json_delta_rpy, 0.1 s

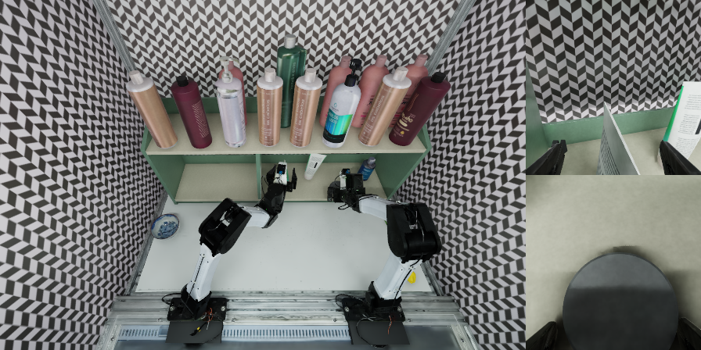R 464 -280 59, 68 0 -73, 0 -100 0, 94. L 494 -16 190, 97 -24 6, -24 -97 3, 79. Camera -110 65 899, 63 1 -78, 0 -100 -1

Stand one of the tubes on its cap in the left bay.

{"right": {"position": {"x": 1.5, "y": 0.1, "z": -0.6}}, "left": {"position": {"x": 3.0, "y": -0.8, "z": -0.1}, "grip": 0.83}}
